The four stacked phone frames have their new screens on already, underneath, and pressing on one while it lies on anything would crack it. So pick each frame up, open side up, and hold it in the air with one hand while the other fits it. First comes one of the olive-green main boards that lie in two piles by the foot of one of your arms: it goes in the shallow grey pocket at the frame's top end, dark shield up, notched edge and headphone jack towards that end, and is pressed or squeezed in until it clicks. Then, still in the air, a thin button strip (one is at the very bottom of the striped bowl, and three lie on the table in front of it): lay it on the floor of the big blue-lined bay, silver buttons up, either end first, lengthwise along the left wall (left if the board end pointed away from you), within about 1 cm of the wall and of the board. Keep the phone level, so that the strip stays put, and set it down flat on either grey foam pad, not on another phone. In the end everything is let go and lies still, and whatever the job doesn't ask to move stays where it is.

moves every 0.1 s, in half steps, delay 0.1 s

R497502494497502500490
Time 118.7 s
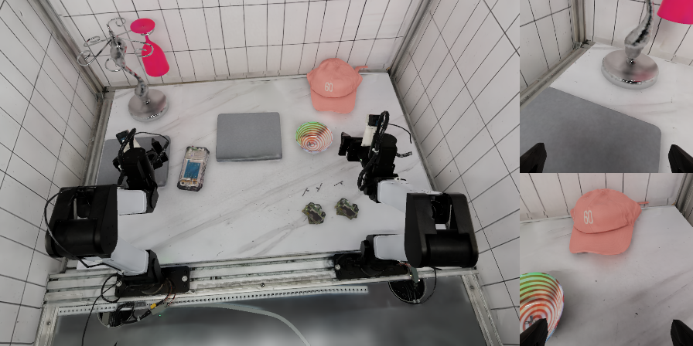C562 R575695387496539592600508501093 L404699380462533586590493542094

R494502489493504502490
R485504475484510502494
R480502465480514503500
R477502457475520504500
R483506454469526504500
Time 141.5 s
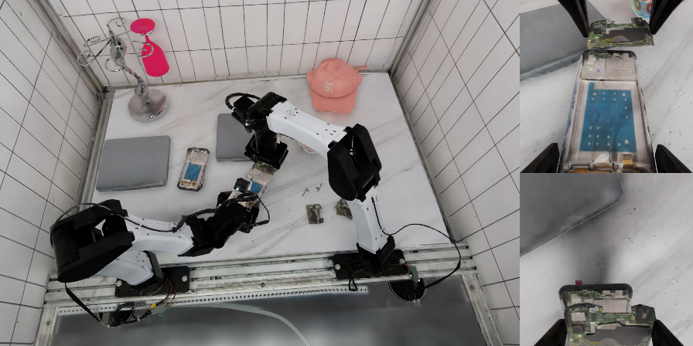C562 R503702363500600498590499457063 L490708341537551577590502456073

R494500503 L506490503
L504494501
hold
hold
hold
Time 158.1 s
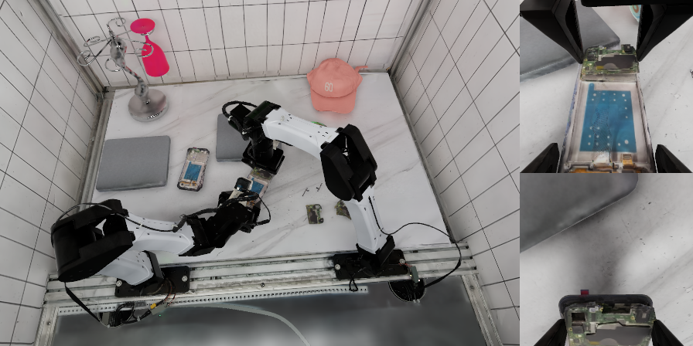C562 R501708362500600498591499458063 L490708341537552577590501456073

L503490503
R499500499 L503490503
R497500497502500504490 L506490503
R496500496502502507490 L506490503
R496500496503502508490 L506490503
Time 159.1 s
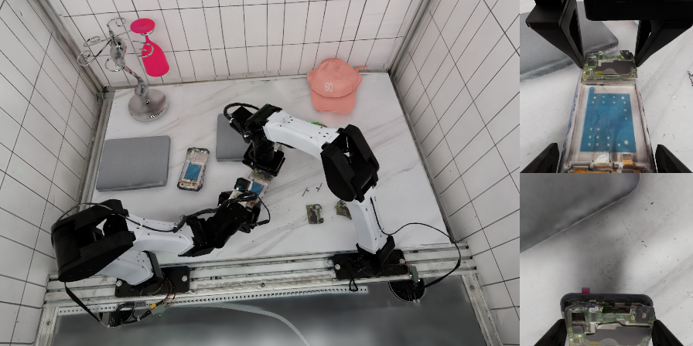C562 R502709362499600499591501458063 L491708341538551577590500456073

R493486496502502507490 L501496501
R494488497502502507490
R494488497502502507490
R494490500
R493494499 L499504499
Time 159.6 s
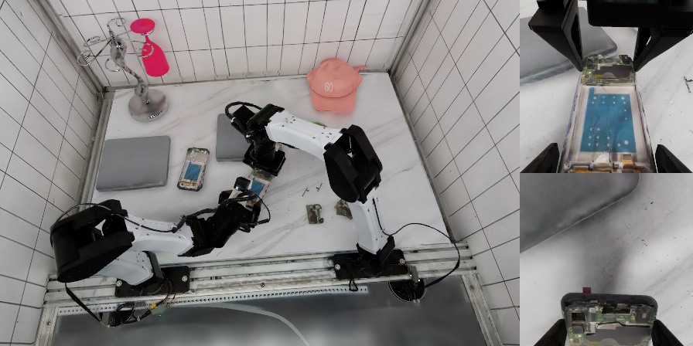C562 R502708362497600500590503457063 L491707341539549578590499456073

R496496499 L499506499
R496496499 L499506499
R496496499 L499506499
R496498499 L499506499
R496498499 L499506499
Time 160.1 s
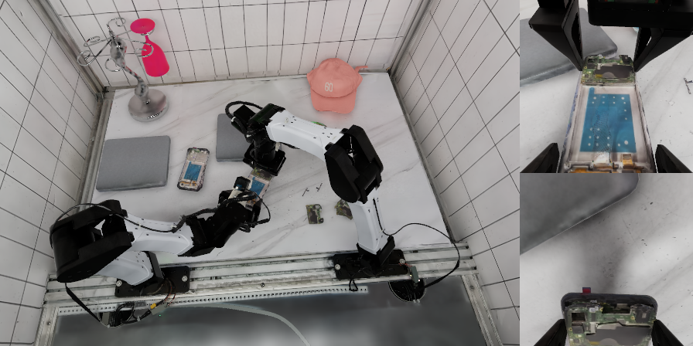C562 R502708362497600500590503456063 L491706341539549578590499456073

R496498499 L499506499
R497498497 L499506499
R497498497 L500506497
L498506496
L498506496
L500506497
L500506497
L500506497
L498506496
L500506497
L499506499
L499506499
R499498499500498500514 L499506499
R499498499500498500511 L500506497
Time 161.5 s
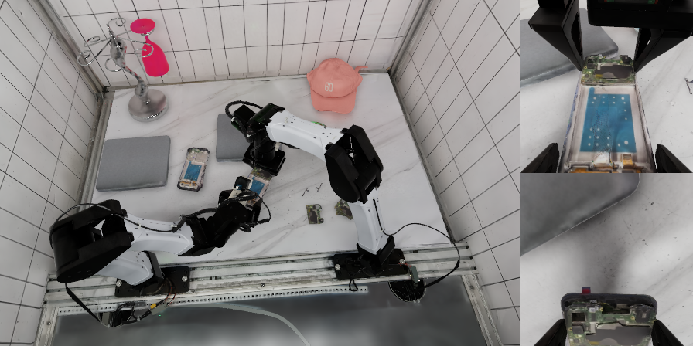C562 R501708362496600501590503456063 L491706341538549578590499456073

R499498499500498500510 L500506497
R506500505 L497506497
R509502508504500496500 L496506499
R509502508 L496506499
R509502508 L496506499
R509502508 L497506497
R509488508 L497506497
R507474507 L497506497
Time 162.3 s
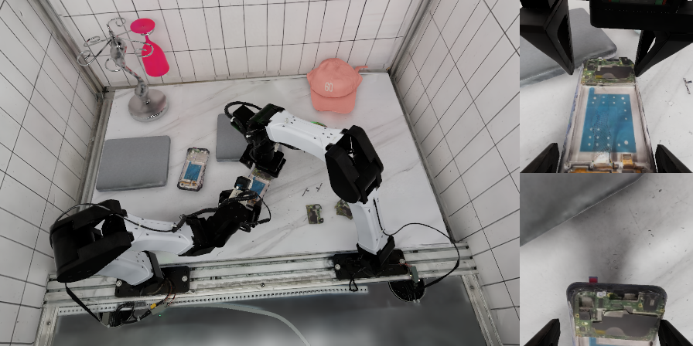C562 R500708361494600498590505457074 L491706341539549578590499456073

R507446507 L496506499
R509420505 L496506499
R540434499501502496500 L496506499
R576458489498504493500 L496506499
R591484482495504490500 L496506499
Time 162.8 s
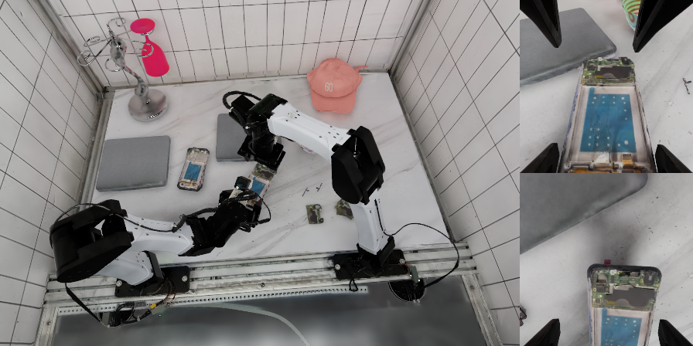C562 R501697362492600502590508457074 L491706341539549578590499456073

R600506487495504490500 L496506499
R594518490497502492500 L496506499
R594524490498500493500 L497506497
R564514499 L496506499
R561512502 L496506499
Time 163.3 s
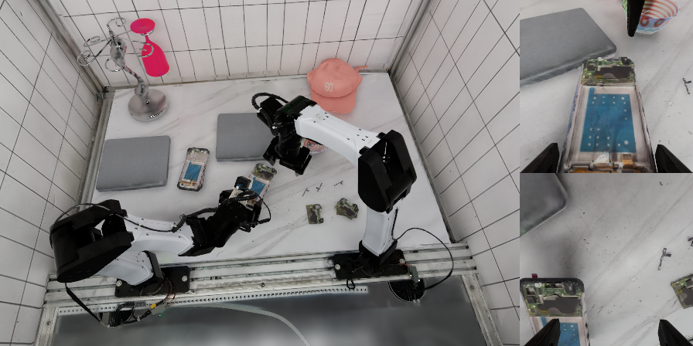C562 R521699358497600498588502453074 L491706341539550578590499456073

R565516504503500500500 L496504499501500501490
R585522494 L499502499503500500490
R565514501
R561518499503498497500 L501498501507498498490
R564524499 L500496503508498497490
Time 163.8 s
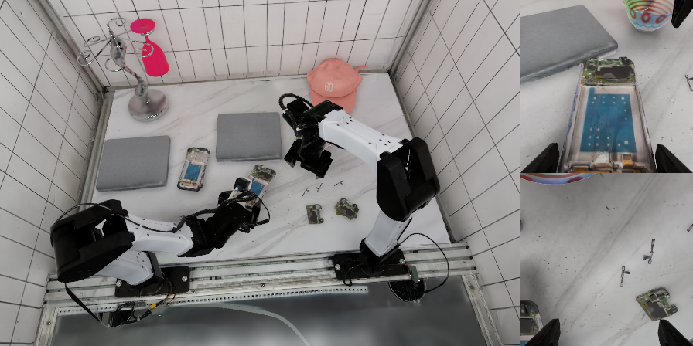C562 R533701358496600500587503451074 L491707341539549578590499456073

R573530492500498497500 L497496503510498498490
R566538499 L499494501511500497490
R547540503 L503490500511500497490
R531544505501498499500 L503492500511500497490
R524536503 L504490501508500497490
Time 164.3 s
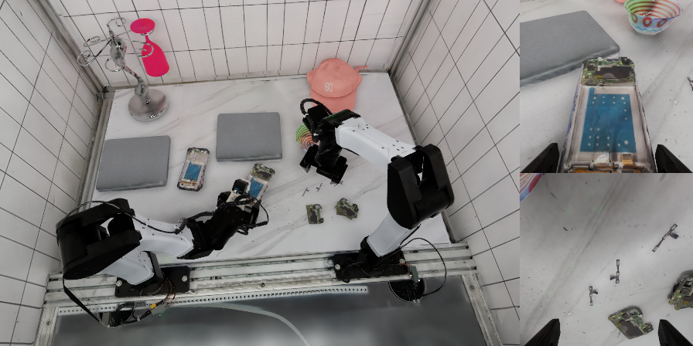C562 R545708355498600498587501451074 L490708341539545580590500456073

R517530508 L501492501508500497490
R512528508 L501492501508500497490
R509526505 L500494500507500498490
R507526504 L501494499
R509528503 L503494500504500498490
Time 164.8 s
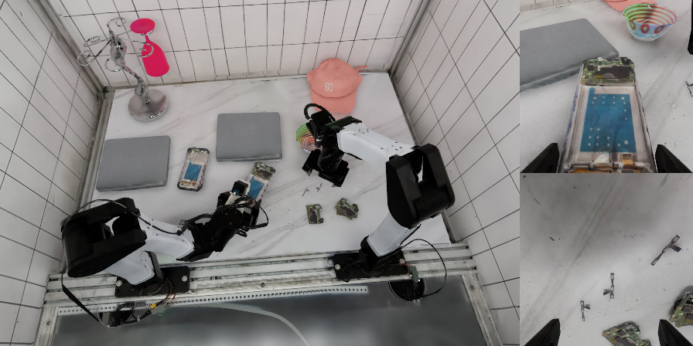C562 R546712356497600500587503451074 L491707341540542582590500456073

R509530503
R510528501 L500500500504500498490
R508524500 L499504499
R508522500 L499504499
R508520497
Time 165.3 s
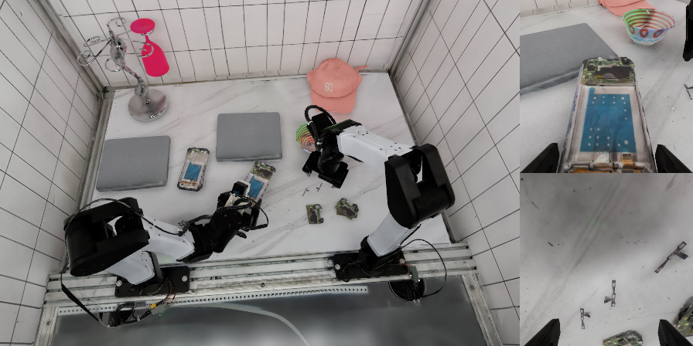C562 R546713356496600502587504451074 L490707341540540582590501456073

R510520495496500496500
R510520495494500495500
R510518495494500495500
R508514497496500496500
R506508497
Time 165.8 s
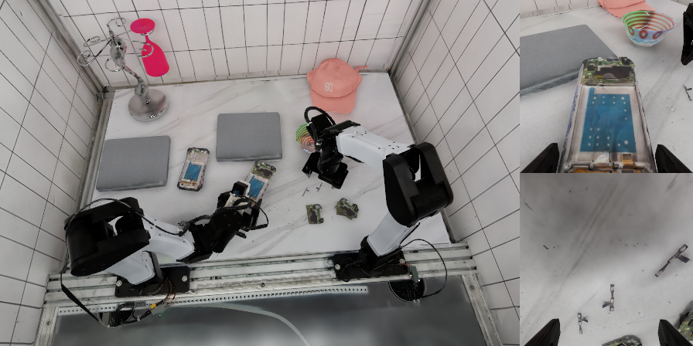C562 R547715356498600500587502451074 L491706341540539583590501456073

R504504498
hold
hold
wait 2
R499500499500500500460
R499500499500500500460
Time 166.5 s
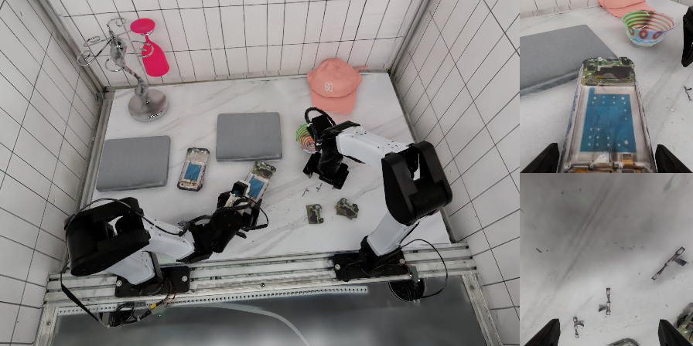C562 R547716356498600500587502451056 L491706341540539583590501456073

R499500499500500500468
R500500500500500500488
R500500500500500500493
hold
hold
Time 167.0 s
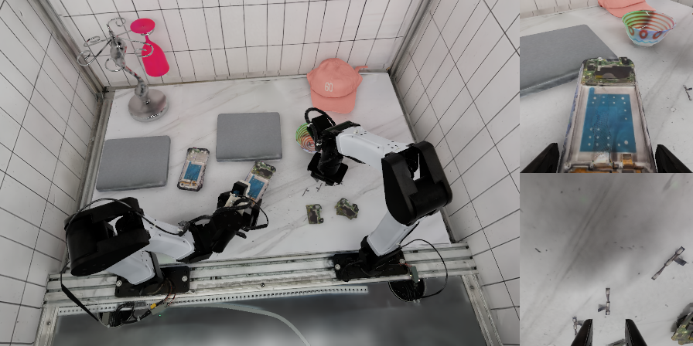C562 R548716356498600500587502451023 L491706341540539583590501456073

hold
R500510503
R500520503497500500500
R500518503
R500518503
R500516506
R499518504
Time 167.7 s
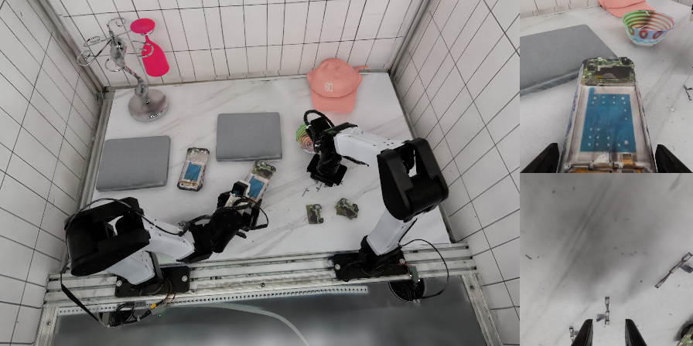C562 R548719356499600499587500451023 L491706341540539583590501456073

R499520504
R499512504
R499512504
R499512504
R500510503
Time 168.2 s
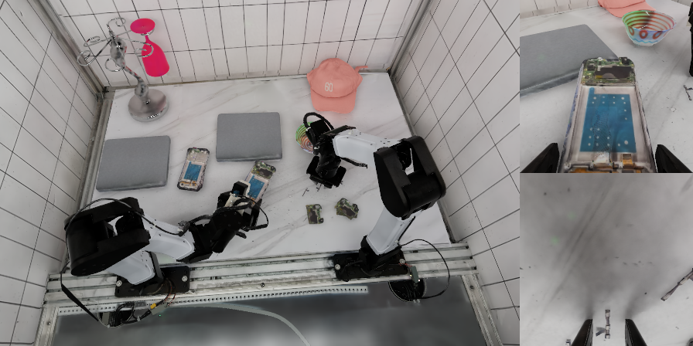C562 R548722356499600499587501451023 L491706341540539583590501456073

R499506501
hold
hold
hold
hold
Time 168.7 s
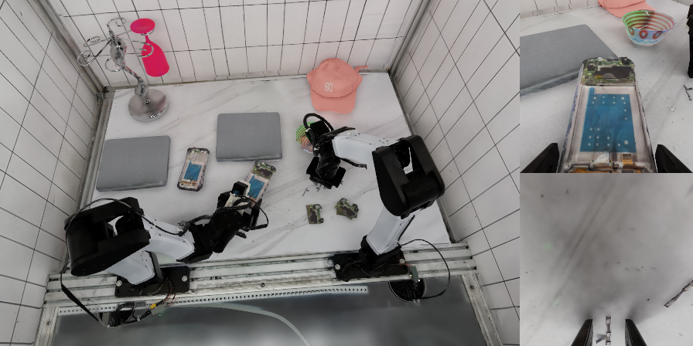C562 R548723357499600499587501451023 L491706341540539583590501456073

R500502500499500499477
R500504500499500499477
R500504500499500499492
hold
hold
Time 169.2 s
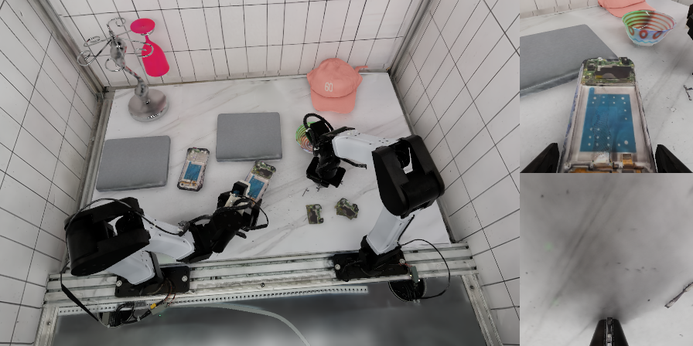C562 R548723357499600499587501451003 L491706341540539583590501456073

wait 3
R500486500
R500472500
R496442499
R492416503
R475394504
R462384497503500503498
R439402489
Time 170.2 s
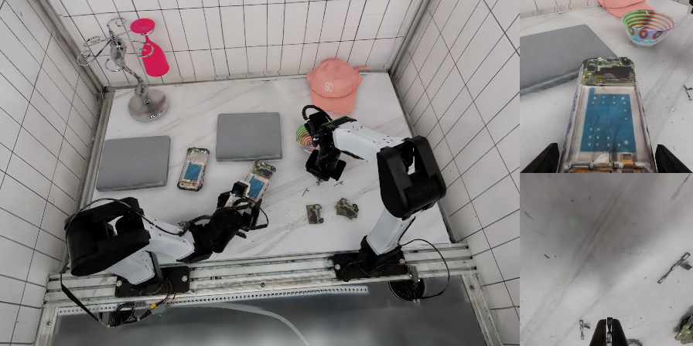C562 R544711359499600499588501453003 L491706341540539583590501456073

R429426482497500500498
R429446480
R424464481493504499498
R422476484493506499498
R415480486494506500498
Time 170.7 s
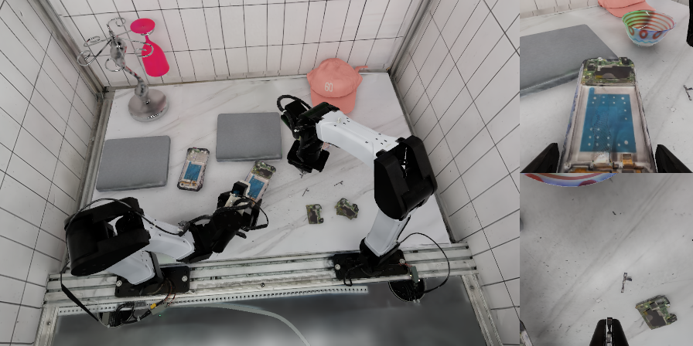C562 R529702358499600499590500456003 L491706341540539583590501456073

R439482489496506502498
R436480489497508503498
R432480488497508503498
R413478490497506503498
R432482488
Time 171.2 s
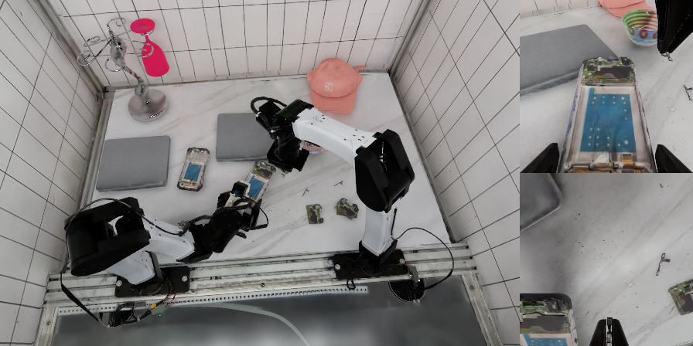C562 R514701358499600499590500457003 L491706341540539583590501456073

R435482488497504503498
R435480488496506502498
R420478491497504503498
R436482486
R448488482496504502498
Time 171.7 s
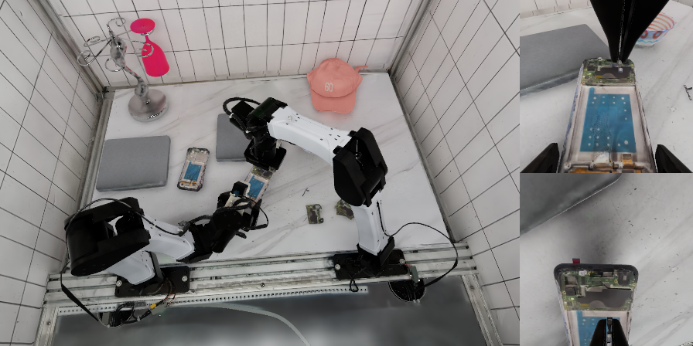C562 R499700358497600500591502458003 L491706341540539583590501456073

R458492483494506500498
R454492487494504500498
R464492486496504502498
R480500484494504500498
R492506485494504500498
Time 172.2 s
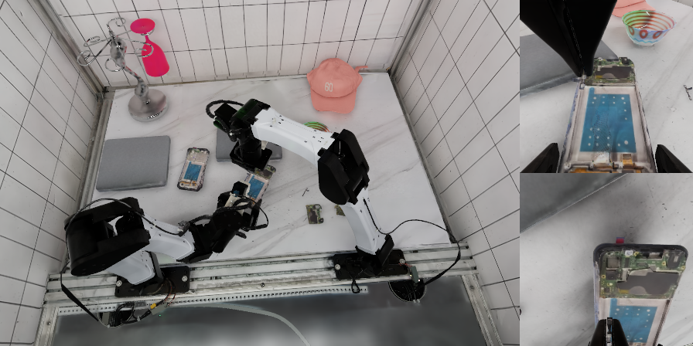C562 R492700358498600499591501458003 L491706341540539583590501456073

R494510489494504500498
R494510489
R494512489
R494516489
R494518489
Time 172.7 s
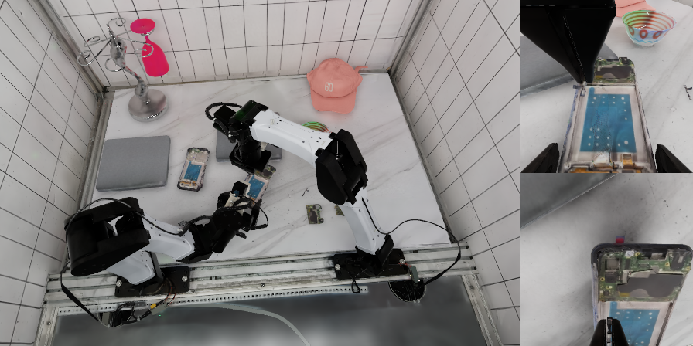C562 R492703357499600497591500457003 L491706341540539583590501456073

R493518490
R491510492
R491504492
R491500492
R493500490
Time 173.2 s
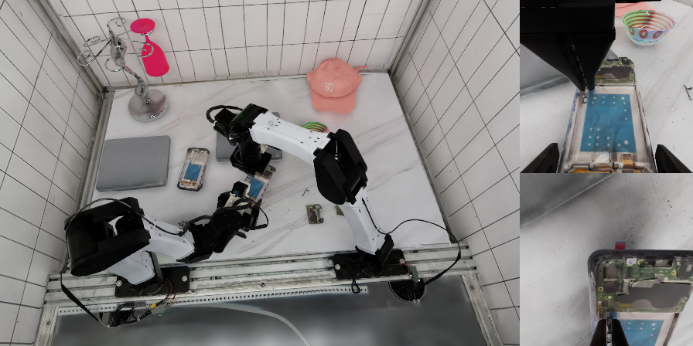C562 R492705357499600497590500457003 L491707341540539583590501456073

R494500489
R494500489
R495500490
R496500493
R498500496
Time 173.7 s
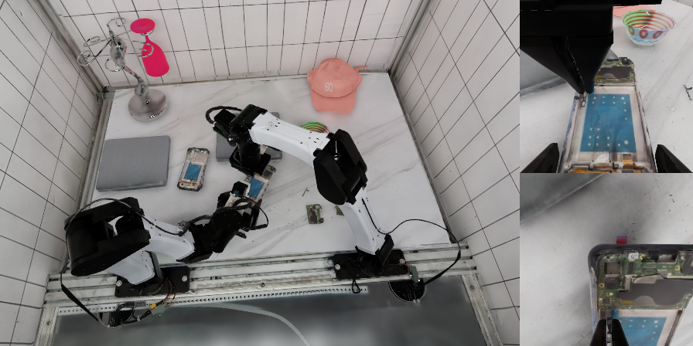C562 R492705356498600496590500456003 L491707341540539583590501456073

hold
hold
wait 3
R499500501503500500498
hold
R497500500504500498498
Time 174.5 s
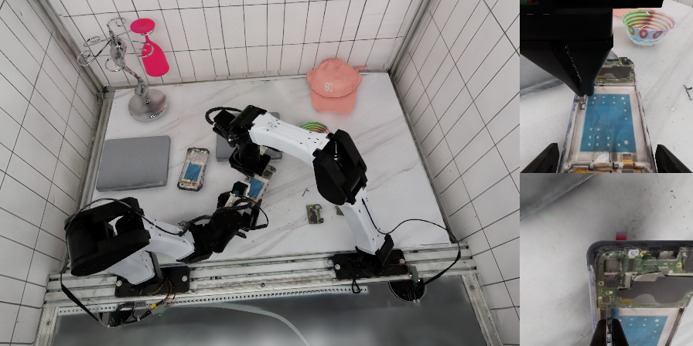C562 R491705356498600496590500456003 L491707341540539583590501456073

R499500501
R500500503506502500498
R502500504507502498498
R503500506507502498498
R500494508506500500498
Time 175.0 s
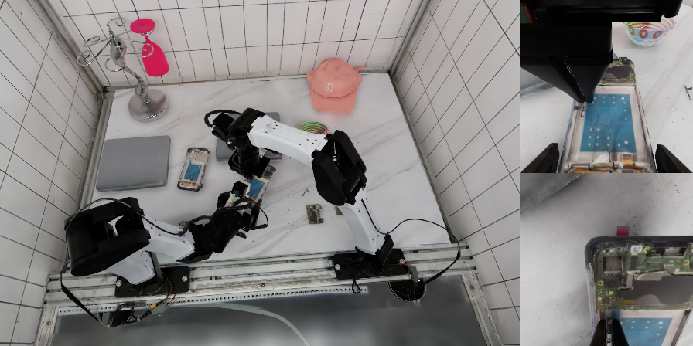C562 R491707355498600496590500456003 L491707341540539583590501456073

R502492510506500500498
R503492508
R502492507
R500492506
R500492503
